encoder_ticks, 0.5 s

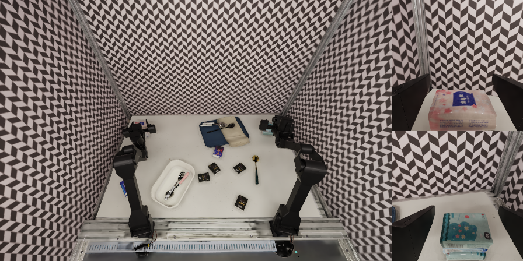R joints -11 117 68 28 0 0, 562 -413 124, 92 -18 -35, -19 -98 -1, 79. L joints 12 130 61 72 0 0, 563 422 135, 98 21 7, 21 -98 0, 76. Camera -110 67 878, 63 0 -78, -1 -100 -1
1922,3379,2827,2367,2044,2051,79,2181,3523,2748,2867,2043,2050,76

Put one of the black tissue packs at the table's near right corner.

1922,3379,2827,2367,2044,2051,80,2181,3472,2750,2812,2043,2050,79
